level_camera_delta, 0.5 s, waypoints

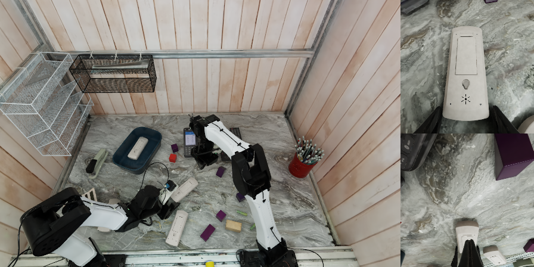R 0 813 491, -14 98 -15, 69 -2 -72, 0. L -125 877 372, 56 64 53, 69 0 -73, 60. Camera 891, -1 77 64, 100 1 0

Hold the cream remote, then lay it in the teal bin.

R474516477502501501501 L503501503502499499499
